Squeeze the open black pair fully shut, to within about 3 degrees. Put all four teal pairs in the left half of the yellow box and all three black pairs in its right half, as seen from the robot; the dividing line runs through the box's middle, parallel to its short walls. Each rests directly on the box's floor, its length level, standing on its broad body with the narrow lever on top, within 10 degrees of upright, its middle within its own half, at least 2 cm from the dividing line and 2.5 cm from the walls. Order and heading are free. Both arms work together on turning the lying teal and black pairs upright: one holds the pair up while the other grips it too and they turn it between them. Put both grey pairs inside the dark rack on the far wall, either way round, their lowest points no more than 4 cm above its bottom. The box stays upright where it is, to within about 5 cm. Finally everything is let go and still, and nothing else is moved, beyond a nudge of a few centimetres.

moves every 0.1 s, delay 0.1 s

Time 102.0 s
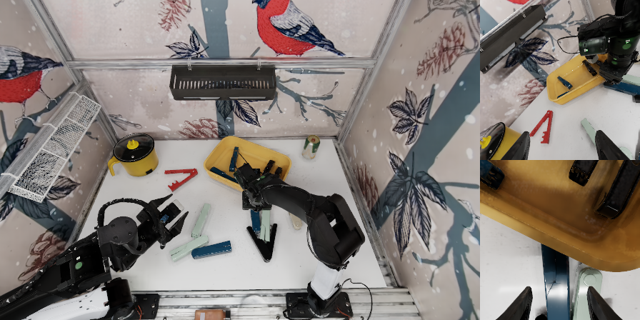C549 R518702367503594535600498499051 L460646336549524583566552446060

R494491502505497501500
R495489503505497501500
R495489502504497501500
R496488502504497501500
R496489502504498501500
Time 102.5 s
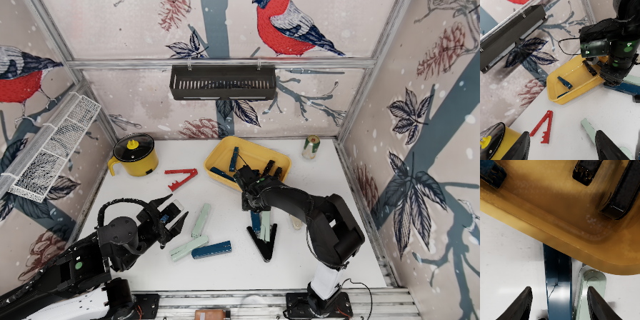C549 R518703367502593536600498500051 L460646336549524583566552446060

R497490501503498500500
R498494501
R499498500
hold
hold
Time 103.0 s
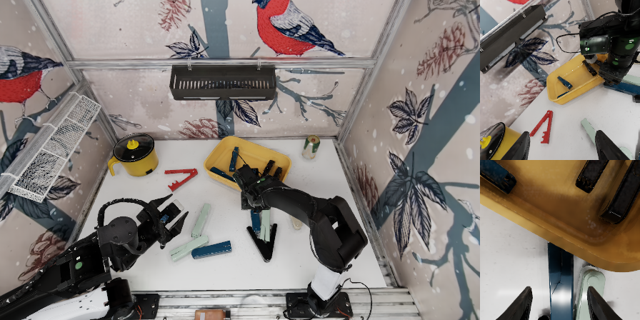C549 R517700367501592539600498502051 L460646336549524583566552446060

R500507505 L504501507498499492500
R500515510501501500500 L507503514496499484500
R500519512 L510503520494499477500
R501523512501501500500 L513501522494500473500
R503524507 L516496520494502470500
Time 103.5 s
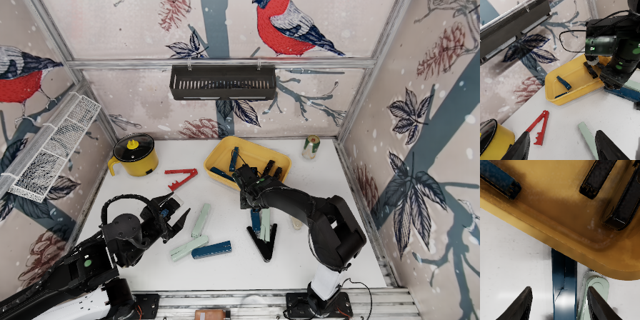C549 R515701369499591541600499503051 L460649340549523584573542446060

R504522504 L517493519495502468500
R504519504 L517492519496502467500
R504519503 L516491519496501467500
R505520502 L514490520496501467500
R506520501498502498500 L513488520497501466500
